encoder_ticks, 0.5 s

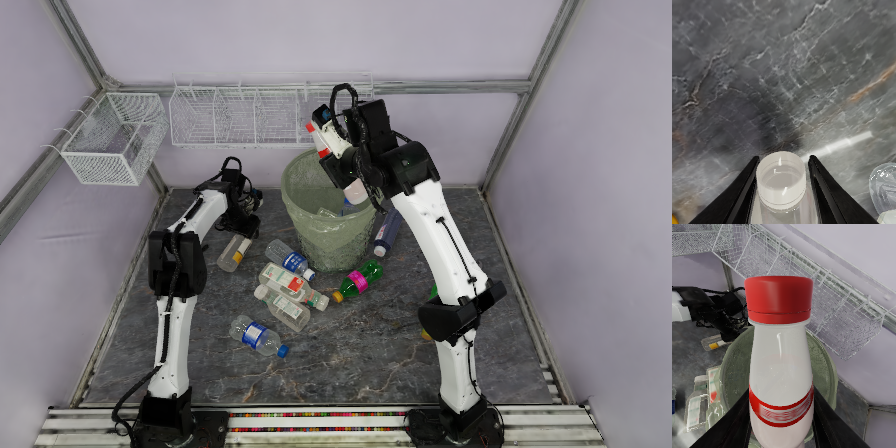R joints 31 117 150 -67 3 -17, 440 -43 405, 73 39 -56, 60 -76 25, 52. L joints -7 143 127 -60 4 18, 533 231 27, 21 -10 -97, -42 -91 1, 47. Camera -121 -40 885, 62 0 -78, -1 -100 0
2400,3375,3758,1281,2077,1854,52,1972,3680,3493,1360,2094,2250,47

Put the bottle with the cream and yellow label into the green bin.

2381,3482,3676,1400,2063,2079,47,1962,3628,3539,1274,2105,2265,40
